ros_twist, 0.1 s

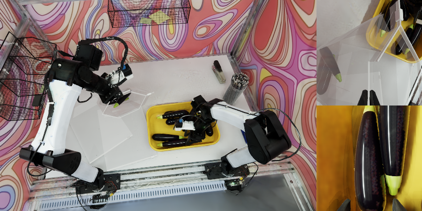R 154 -138 47, -27 51 -82, 94 -6 -34, 50. L 276 141 312, 20 -44 -88, -91 -42 0, 1. Camera -114 14 865, 50 -3 -86, -10 -99 -3

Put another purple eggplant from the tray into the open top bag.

right_twist: {linear: {x: -0.011, y: 0.010, z: -0.023}, angular: {x: 0.02, y: 0.04, z: 0.04}}
right_gripper: {position: 0.050}
left_twist: {linear: {x: -0.003, y: -0.002, z: 0.004}, angular: {x: 0.00, y: 0.00, z: 0.00}}
left_gripper: {position: 0.000}
